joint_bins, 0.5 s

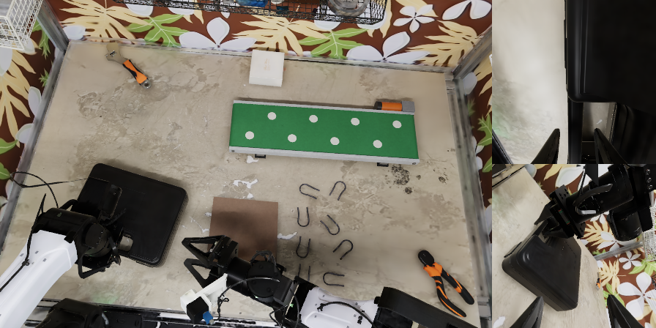R joints 67 98 29 59 -3 -63, 156 104 140, 32 93 -18, 51 -1 86, 62. L joints -9 68 35 -55 -6 -87, 165 298 50, 2 10 -99, 98 -21 0, 34. Camera 62 -3 875, 37 2 -93, 8 -100 1

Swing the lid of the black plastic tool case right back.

128 128 128 128 128 128 165 128 128 128 128 128 127 90
